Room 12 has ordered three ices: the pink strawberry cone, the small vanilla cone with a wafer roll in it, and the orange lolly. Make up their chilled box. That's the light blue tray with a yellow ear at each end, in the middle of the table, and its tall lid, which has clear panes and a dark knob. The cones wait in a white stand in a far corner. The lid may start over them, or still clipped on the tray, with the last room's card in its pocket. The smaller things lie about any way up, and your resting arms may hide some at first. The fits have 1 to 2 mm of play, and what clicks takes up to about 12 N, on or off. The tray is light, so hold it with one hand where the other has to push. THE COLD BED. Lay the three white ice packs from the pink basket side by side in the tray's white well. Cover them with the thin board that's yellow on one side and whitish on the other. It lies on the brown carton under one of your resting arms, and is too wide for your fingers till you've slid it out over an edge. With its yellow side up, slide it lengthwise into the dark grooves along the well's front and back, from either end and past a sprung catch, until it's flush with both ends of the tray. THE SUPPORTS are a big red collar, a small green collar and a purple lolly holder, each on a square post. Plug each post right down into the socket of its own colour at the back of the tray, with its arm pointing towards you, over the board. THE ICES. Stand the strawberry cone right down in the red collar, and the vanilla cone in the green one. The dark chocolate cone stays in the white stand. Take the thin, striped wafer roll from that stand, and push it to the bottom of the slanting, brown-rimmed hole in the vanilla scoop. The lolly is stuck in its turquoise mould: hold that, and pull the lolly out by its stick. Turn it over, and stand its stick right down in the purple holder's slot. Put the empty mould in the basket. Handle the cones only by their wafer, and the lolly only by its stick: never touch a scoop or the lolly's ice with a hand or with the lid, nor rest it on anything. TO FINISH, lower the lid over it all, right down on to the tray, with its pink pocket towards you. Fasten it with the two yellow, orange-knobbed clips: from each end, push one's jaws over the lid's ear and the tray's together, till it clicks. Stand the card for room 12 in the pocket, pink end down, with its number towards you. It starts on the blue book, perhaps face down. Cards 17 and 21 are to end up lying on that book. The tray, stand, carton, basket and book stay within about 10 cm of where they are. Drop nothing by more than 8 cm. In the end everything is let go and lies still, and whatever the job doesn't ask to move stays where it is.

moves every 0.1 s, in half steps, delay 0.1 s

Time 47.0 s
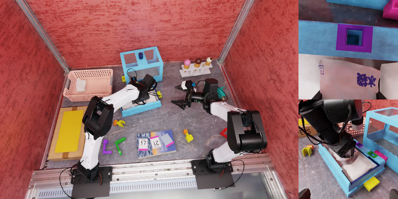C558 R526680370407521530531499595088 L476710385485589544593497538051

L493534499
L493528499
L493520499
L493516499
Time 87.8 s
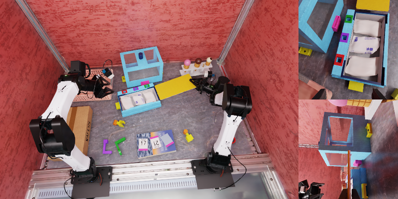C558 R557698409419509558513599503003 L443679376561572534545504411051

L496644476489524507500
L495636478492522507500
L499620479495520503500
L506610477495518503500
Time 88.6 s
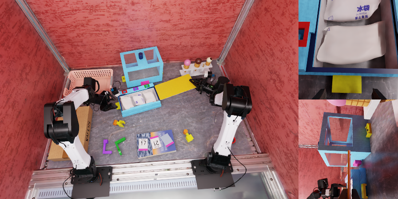C558 R557698409419509558513599503003 L444709373561576522530503405051

R481504492 L527532483493502497500
R476502491 L515528481490500497500
R479498494 L508524481488498496500
R478498493 L507522478487498497500
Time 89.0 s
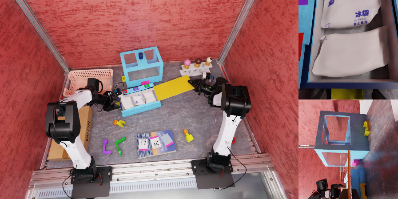C558 R554701408419510558513599501003 L446710374561576523529505405051

R479502494 L507522475487498497500
R482508493 L507522475487500497500
R484516495 L507520478487500497500
R484524495 L505514484491500498500
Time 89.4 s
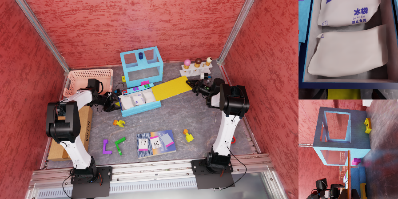C558 R551700407419509558513599503003 L446712373561576521530503405051

R485532493 L506506487494500498500
R485540493 L503500490
R485546493 L502496497
R483548492 L503494500
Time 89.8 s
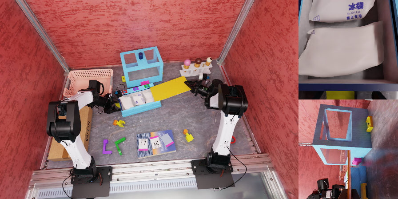C558 R549701407419508558512599504003 L447714371561577519530499405051

R486542492 L502494501
R491538493 L502494501
R492534494 L502494501
R492534494 L502494501
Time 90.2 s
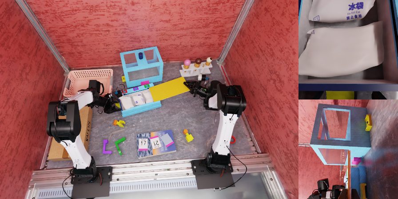C558 R548702407419507558511599503003 L447714371561577519530499405051

R492534494 L502494501
R494534495 L502494501
R495532493 L502494501
R495524493 L502496501
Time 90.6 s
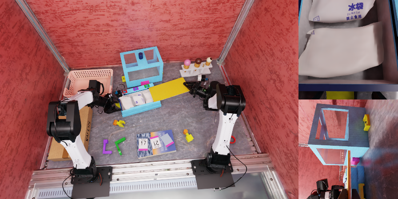C558 R548705407419508558511599503004 L447713371562577519530499405051

R495514496 L502496501
R495510496 L500496503
R495508496
R497506498
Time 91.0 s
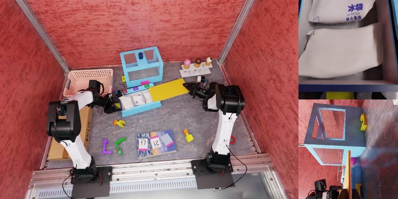C558 R547706406419508558512599503004 L447713371562576519530499405051

R500504497
R500504497
hold
hold
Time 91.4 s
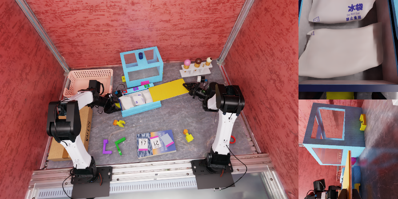C558 R547706406419508558513599503005 L447713371562576519530499405051

hold
R493502497
R485502493
R478502493
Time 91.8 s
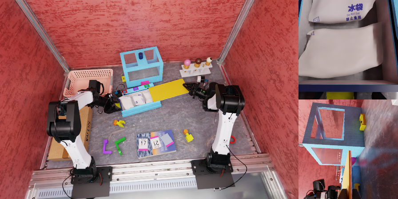C558 R547707406419509558513599503005 L447713371562576519530499405051

R473500492
R475494493
R475492493
R468490492
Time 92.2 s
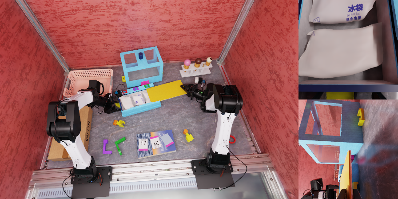C558 R543708405419510558514599503006 L447713371562576519530499405051

R460490489
R452490487
R448490484499500504500
R448490484
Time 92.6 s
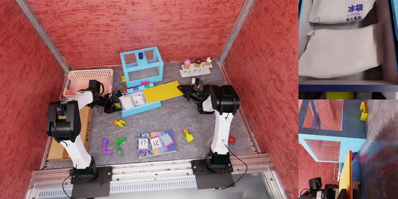C558 R536708403419509558514599505006 L447713371562576519530499405051

R447490483
R447490483
R448490484496500505500
R448490484496500505500
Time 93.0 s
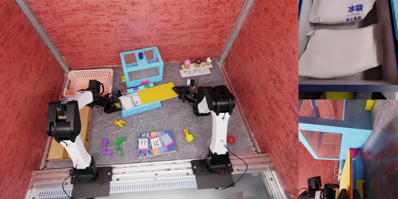C558 R528708400419508558514599505006 L447713371562576519530499405051

R448490484
R457490486
R465490490
R473490492
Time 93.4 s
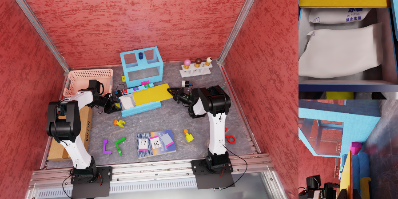C558 R521708398419508558513599505006 L447713371562576519530499405051

R475490493
R477490494
R472490493
R465490490
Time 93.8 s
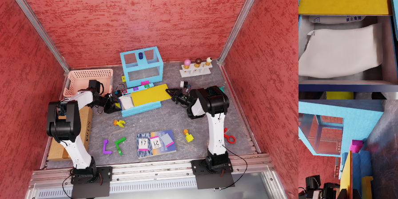C558 R519708397419507559513599506006 L447713371562576519530499405051

R463490488495500503500
R462490487495498503500
R460490486495496503500
R463490486495496503500
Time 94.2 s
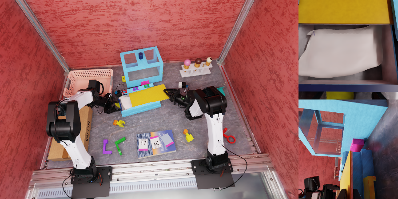C558 R515708397420507560513599506006 L447713371562577519530499405051

R463490486495496503500
R470490486495494503500
R472490488493494502500
R470490486495494503500
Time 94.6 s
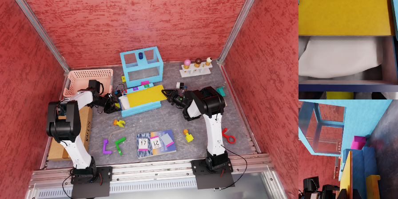C558 R513708396421507561513599506006 L447713371562577519530499405051

R470490486495494503500
R467490487495494503500
R466490485495492503500
R470490486495492503500
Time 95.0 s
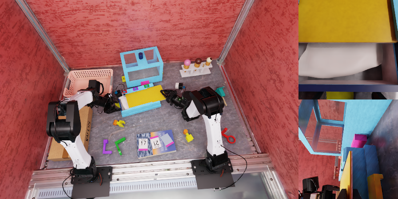C558 R511708395421507561513599506006 L447713371561577519530499405051

R474490487495492503500
R477490487495492503500
R479490488495492503500
R480490489495492503500
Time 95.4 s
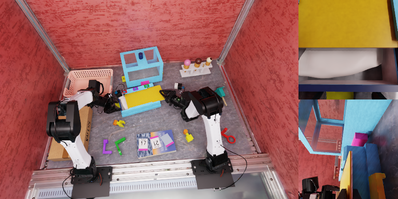C558 R510708395421507561514599506006 L447713371561577519530499405051

R480490489495492503500
R483490489495492503500
R486490492495492503500
R489490491495494503500
